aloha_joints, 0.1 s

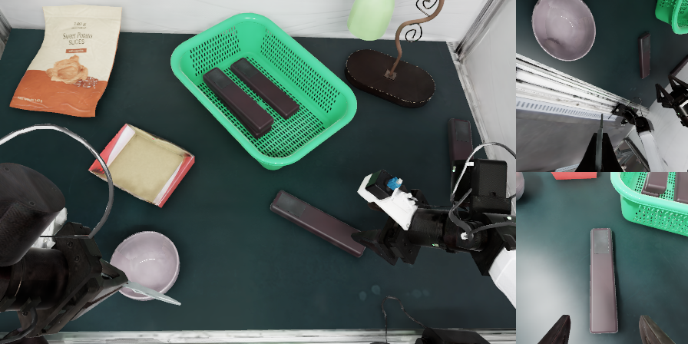R joints -5 60 34 -40 -39 -54, 226 -216 110, 36 60 -72, 85 -53 0, 63. L joints -49 51 70 -81 11 -87, 96 150 256, 17 -48 -86, 55 -68 49, 4. Camera -7 6 728, 47 -5 -88, -1 -100 5
[-0.859, 0.884, 1.227, -1.406, 0.194, -1.525, 0.04, -0.082, 1.040, 0.595, -0.692, -0.678, -0.936, 0.71]

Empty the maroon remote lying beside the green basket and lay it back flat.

[-0.860, 0.884, 1.231, -1.397, 0.195, -1.525, 0.00, -0.082, 1.040, 0.595, -0.692, -0.679, -0.936, 0.71]
